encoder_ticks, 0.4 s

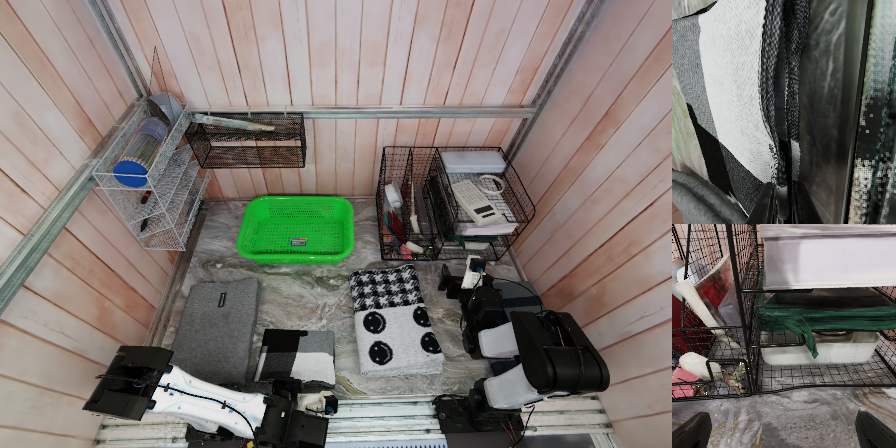R joints -3 88 10 69 4 1, 356 -332 102, 97 -11 -19, -12 -99 0, 88. L joints -101 69 28 -53 -36 -6, 69 154 34, 58 -5 -82, -81 8 -58, 9. Camera -102 48 885, 63 -1 -77, -2 -100 0
2019,3055,2158,2828,2090,2055,88,903,2838,2368,1440,1644,1975,9

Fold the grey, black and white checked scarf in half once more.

2019,3055,2158,2828,2090,2055,88,891,2849,2381,1421,1654,1966,45
